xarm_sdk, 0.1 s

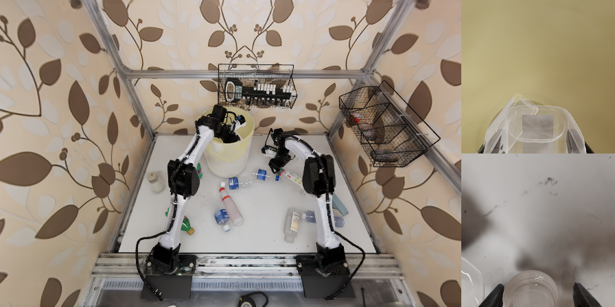R 459 -191 32, 0 0 -100, 71 -71 1, 58. L 529 35 185, 32 -58 -75, -86 -50 2, 53. Camera -132 56 891, 63 1 -78, 0 -100 -1
right.set_servo_cartesian([458.5, -191.1, 31.8, 179.7, 0.0, 45.0])
right.set_gripper_position(532)
left.set_servo_cartesian([528.8, 35.1, 185.3, 178.3, -41.0, -58.8])
left.set_gripper_position(485)

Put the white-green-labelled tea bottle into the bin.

right.set_servo_cartesian([456.4, -190.5, 25.8, 180.1, 0.5, 45.4])
right.set_gripper_position(254)
left.set_servo_cartesian([529.8, 33.6, 159.6, 178.5, -38.3, -59.8])
left.set_gripper_position(391)
